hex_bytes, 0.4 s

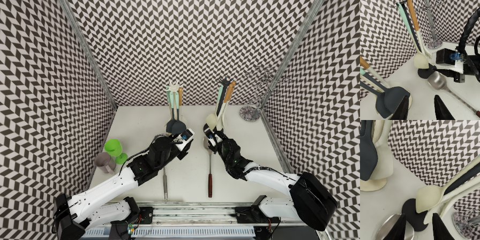R 165 686 464, -26 20 94, 76 -56 33, 32. L 27 577 366, 63 25 73, 67 30 -68, 34. Camera 883, -1 78 63, 100 2 0

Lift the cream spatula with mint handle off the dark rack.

8B39658FD5788ACB2AA8B8FC7898979749005DFA26
